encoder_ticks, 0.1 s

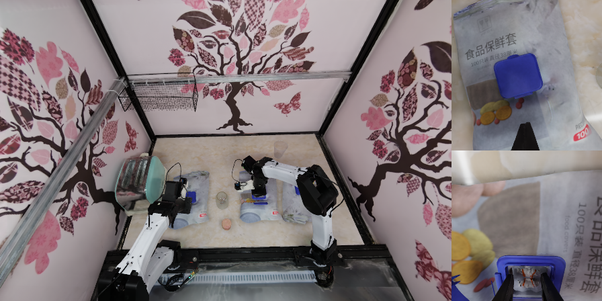R joints 38 115 80 -55 0 -51, 292 -81 40, 0 -1 -100, 100 -3 0, 27. L joints -8 52 31 -40 0 0, 222 272 102, 49 -7 -87, -15 -99 0, 0. Camera -139 61 914, 64 1 -77, -2 -100 -3
2475,3361,2963,1418,2050,1464,27,1956,2638,2403,1588,2052,2046,0

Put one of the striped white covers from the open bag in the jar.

2475,3374,2952,1439,2049,1457,26,1956,2638,2403,1588,2052,2046,0
